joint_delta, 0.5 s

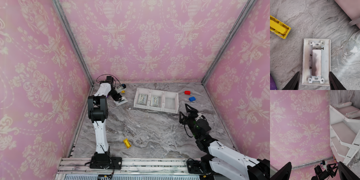R joints 26 55 11 39 14 106, 308 -201 196, 97 21 -10, -15 22 -96, 80. L joints 3 127 105 -53 17 53, 486 286 74, 25 -27 -93, -78 -63 -3, 49. Camera -134 88 897, 65 5 -76, 5 -100 -3

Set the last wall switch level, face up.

L492531485533496504501
